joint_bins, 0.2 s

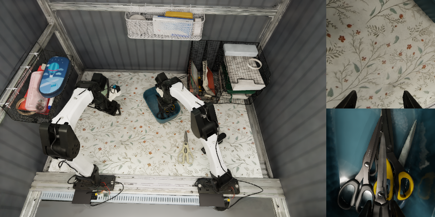R joints 31 134 120 -65 2 -1, 426 -43 72, 17 7 -98, 54 -84 3, 23. L joints -6 95 83 -68 13 16, 328 231 151, 13 -25 -96, -41 -89 18, 60. Camera -154 -40 963, 53 2 -85, 3 -100 0

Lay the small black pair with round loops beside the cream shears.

129 139 166 101 128 128 49 128 128 128 128 128 128 173
